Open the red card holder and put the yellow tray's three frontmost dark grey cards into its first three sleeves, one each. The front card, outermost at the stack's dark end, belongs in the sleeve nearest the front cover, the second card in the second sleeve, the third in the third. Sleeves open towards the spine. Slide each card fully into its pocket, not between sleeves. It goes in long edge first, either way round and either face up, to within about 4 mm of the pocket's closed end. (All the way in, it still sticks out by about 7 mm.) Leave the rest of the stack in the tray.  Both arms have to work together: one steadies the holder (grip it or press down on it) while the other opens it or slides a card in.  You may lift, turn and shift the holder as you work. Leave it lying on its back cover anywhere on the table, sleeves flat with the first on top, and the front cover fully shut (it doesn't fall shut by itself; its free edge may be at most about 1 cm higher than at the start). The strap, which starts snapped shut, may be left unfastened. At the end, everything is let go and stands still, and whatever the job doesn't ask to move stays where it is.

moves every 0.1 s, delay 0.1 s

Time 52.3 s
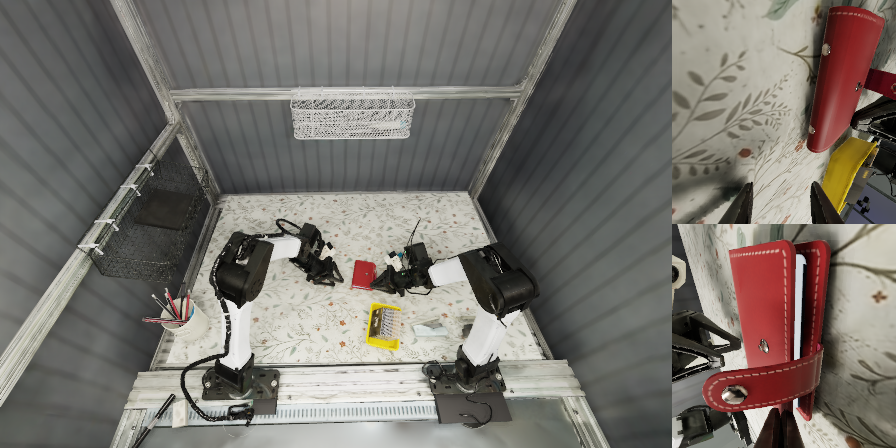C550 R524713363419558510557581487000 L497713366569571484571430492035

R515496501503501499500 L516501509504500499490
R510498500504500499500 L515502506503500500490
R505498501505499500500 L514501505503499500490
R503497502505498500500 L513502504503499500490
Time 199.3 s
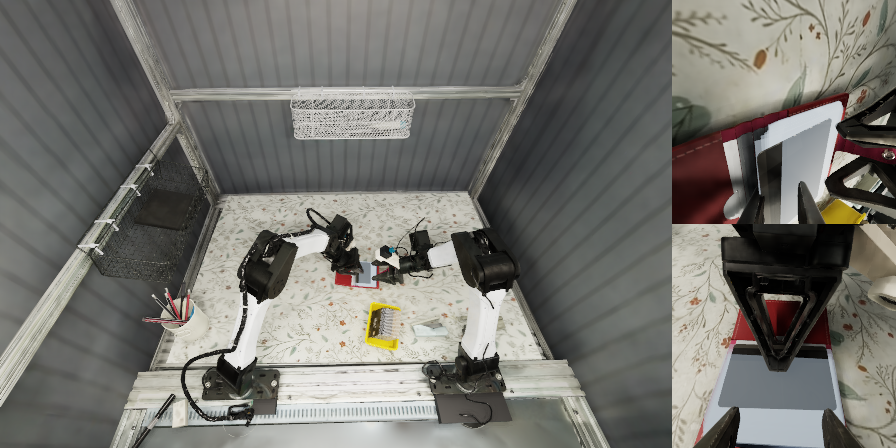C550 R525713377411546506506499600052 L515715377559580492580440495022

R501521492496501493500 L522484502503507489500
R501521492496501493500 L521484502503506489500
R500521492496501493500 L521484502503506489500
R500521492496501493500 L521484502504506488500
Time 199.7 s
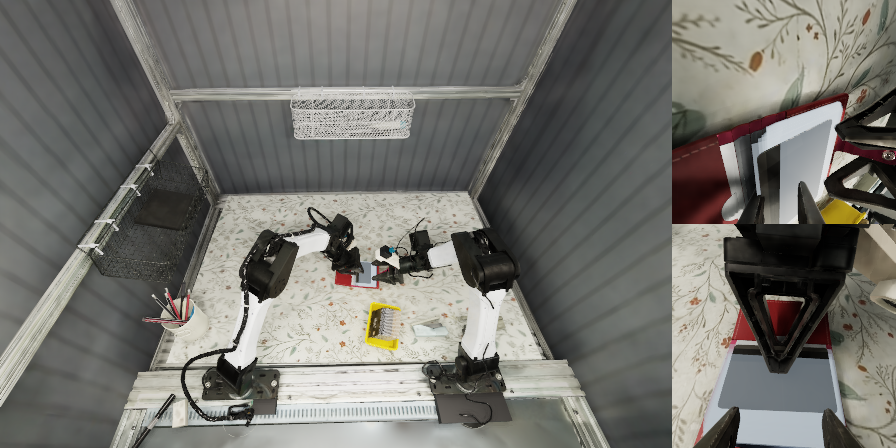C550 R525713377411546506506499600052 L515715377559580491580441494022

R500520492496501493500 L521484502504506488500
R500520492496500494500 L520484502504505488500
R500520492496500494500 L520484502504505489500
R500520492496500493500 L520484502504505489500
R501521492496501493500 L520484502504505489500
R501521492496501493500 L522484502503505488500
R500521492496501493500 L523483502503505487500
R500521492496501493500 L524482502503506487500
R500520492496501493500 L525481502503506486500
R500520492496500494500 L527480502503506486500
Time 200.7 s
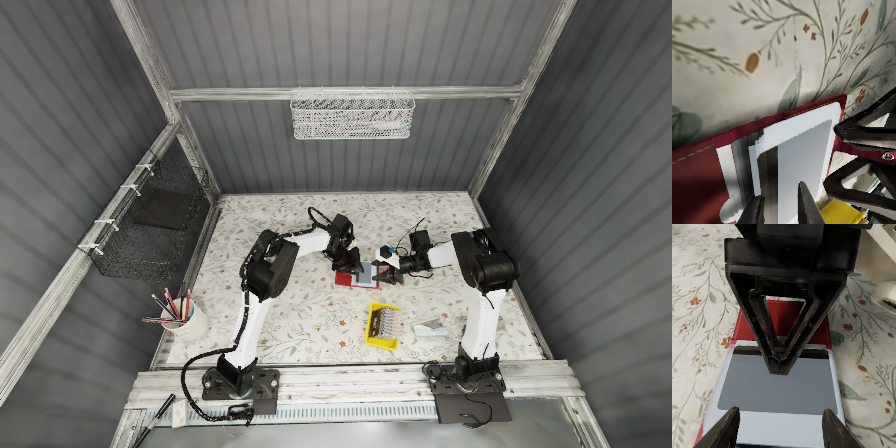C550 R525713377411546506506499600052 L515715377559580490580440494022

R500520492496500494500 L528480502503506485500
R500520492496500493500 L527480502504506485500
R501521492496501493500 L527480502504506485500
R501521492496501493500 L527480502504506485500
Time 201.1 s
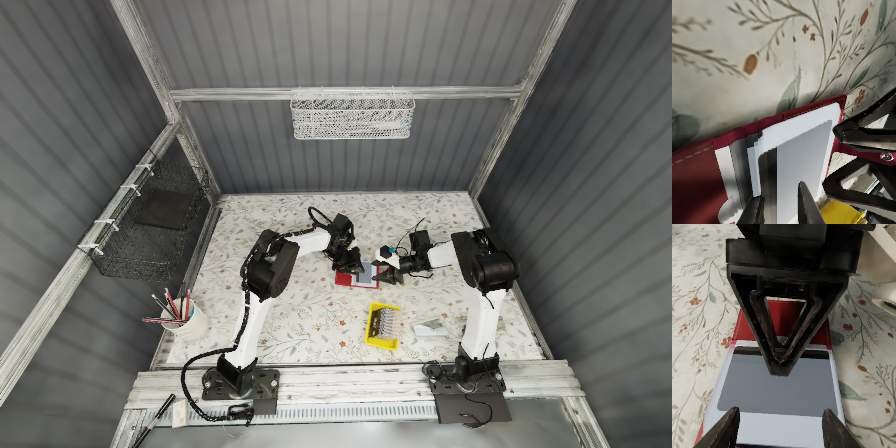C550 R525713377411546506506499600052 L516715377560580490580440494022

R500521492496501493500 L527480502504506485500
R500521492496501493500 L527480502504506485500
R500521492496501493500 L526480502504506485500
R500520492496500494500 L526480502504506485500
R500520492496500494500 L526480502504506486500
R500520492496500493500 L521483501504504487500
R500521492496501493500 L515486501503503489500
R501521492496501493500 L510489500503502491500
R500521492496501493500 L505492500502501493500
R500521492496501493500 L500495499502500495500
R500520492496500493500 L495498499502499497500
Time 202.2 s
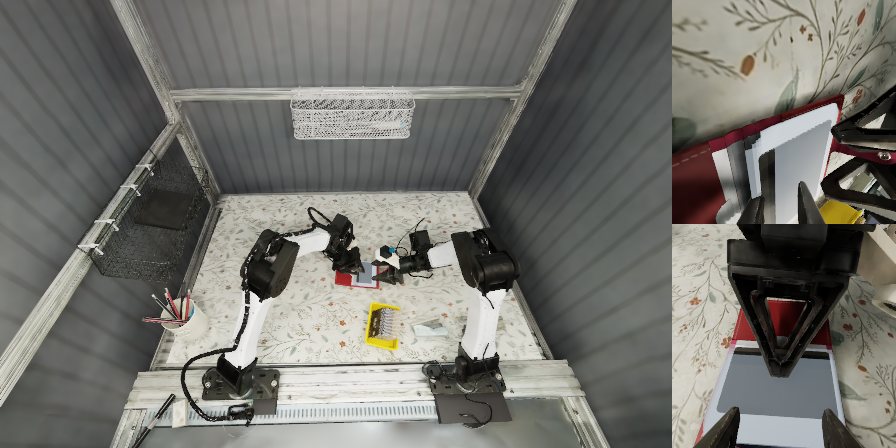C550 R525713377411546506506499600052 L516715377561578490578438494022

R500520492496500494500 L492498499502499498500
R500520492496500494500 L489497500
R501514493496502493500 L486497500
R501508494496503493500 L483496500
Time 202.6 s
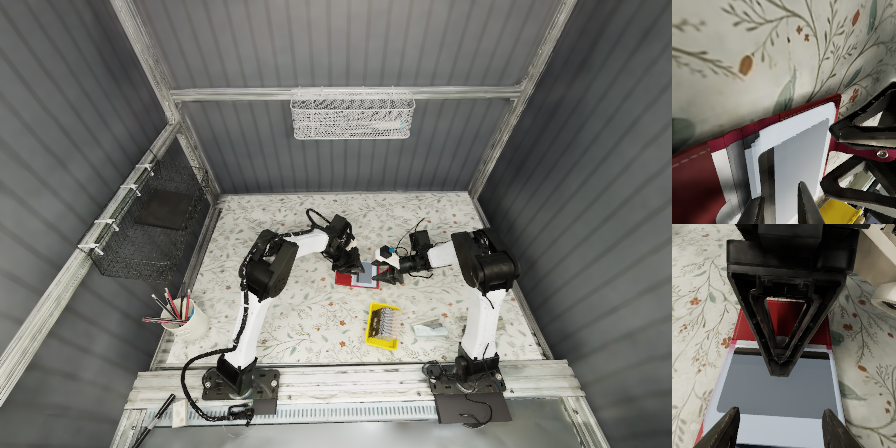C550 R525713377411546506506499600052 L516715377563577490577436493021

R502502494496504493500 L482494500500499499495
R502496495496505494500 L482491499500499499495
R508496495497504494500 L483488498500499497490
R512495495497503495500 L484485498499499497492
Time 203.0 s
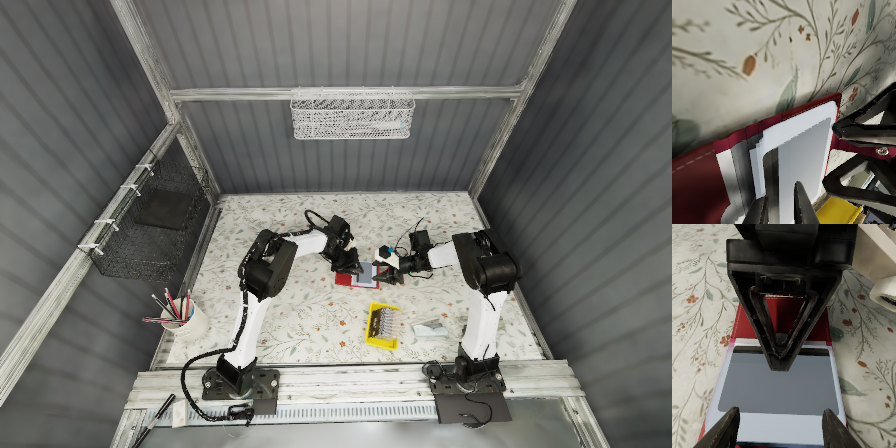C550 R526713376414550508509501600052 L515714377566574490574433493012

R515495495498502496500 L486486499499499497493
R515495495499501497500 L487492498
R514494497 L487496498500498500500
R509491498 L486498498
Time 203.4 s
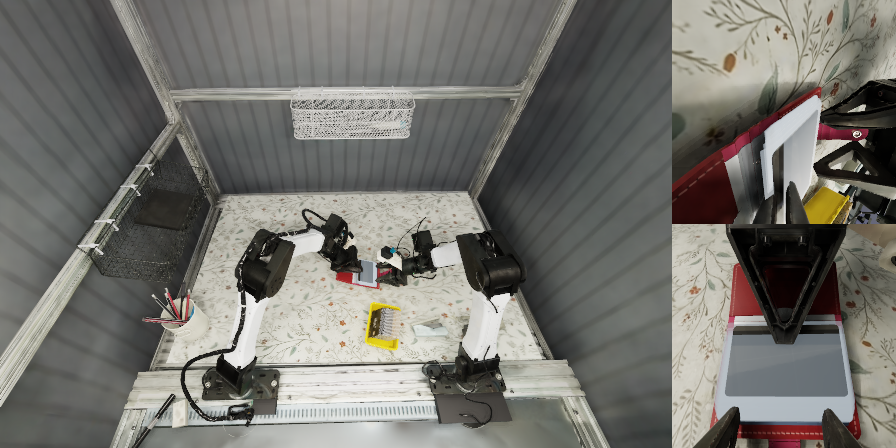C550 R530714375416554507511505599052 L516712377570571489571430492007

R507489499503499500500 L486499498500498502495
R507489499504498500500 L487499498499497503495
R508488500504499500500 L487502497498497503495
R509488501504499500500 L486506498498496505500
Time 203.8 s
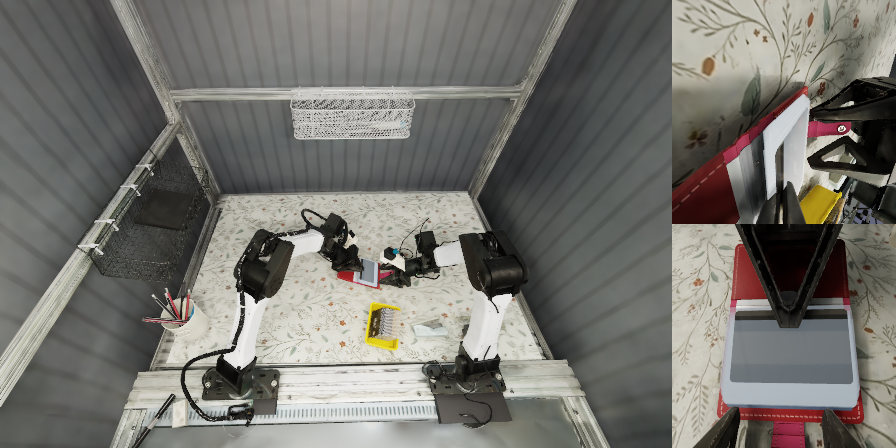C550 R533715374417555506511506599052 L517710377573568489567427491004

R506487502505499500500 L485508499498496506500
R503487502505499500500 L484508499499496506500
R500487503505498501500 L483509499499496507505
R500487504505499501500 L482510499499496507500
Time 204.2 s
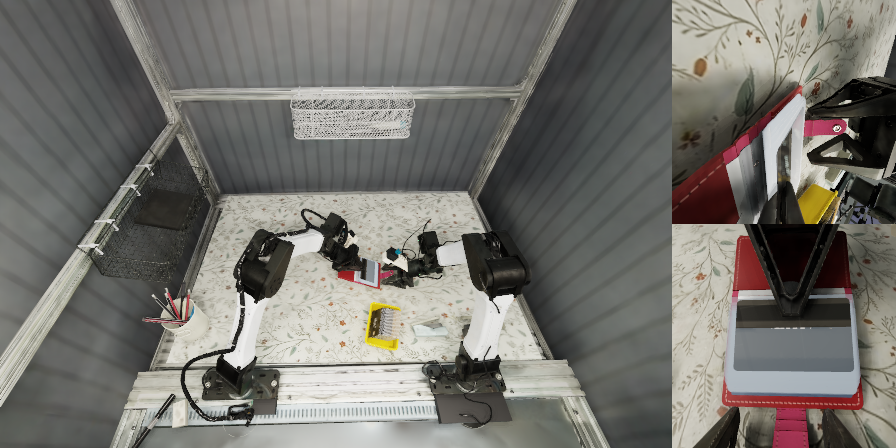C550 R534714373417556506511506599052 L518709377573567489566426491003

R500487504505499501500 L482510499499496507500
R499487505505499501500 L482510499499496507500
R499487505505499501500 L482510499499496507500
R500487505505499501500 L482510499499496507500
R500487505505499501500 L482510499499496508500
R499487505505499501500 L482510499499496508500
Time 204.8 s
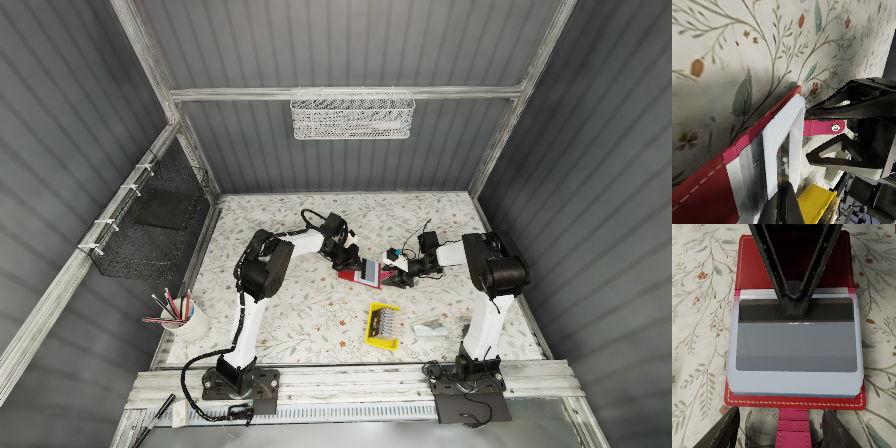C550 R534715373417556506511506599052 L518709377574567489566425491003

R499487506505499502500 L481511499499496508500
R499487506505499502500 L481511499499496508500
R499487506505499502500 L482511499499496508500
R499487506505499502500 L481510499499496508500
R499487506505499502500 L481511499499496508500
R499486506505499502500 L481511499499496508500
R499487506505500502500 L481511499499496508500
R499489505504500501500 L482511499499496508500
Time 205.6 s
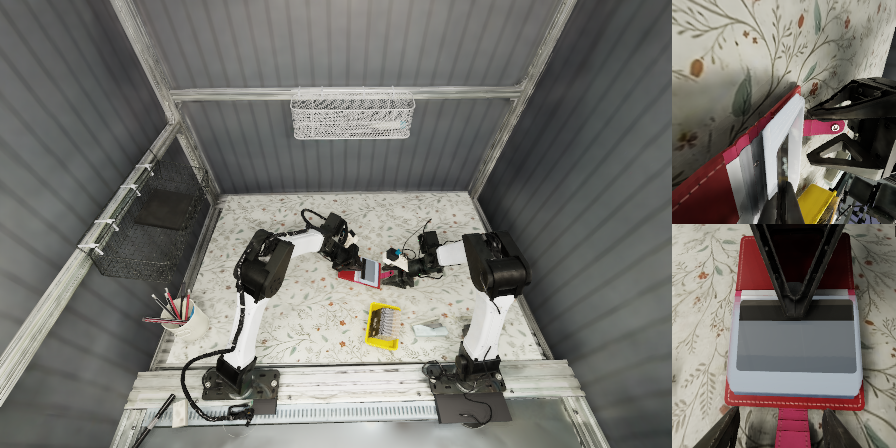C550 R534713374417556506510504599052 L518709377574567489566425491003

R499492503 L481511499499496508500
R499493503 L483510498499496508500
R499494502 L483511498498497508500
R499494502 L483511498498497508500
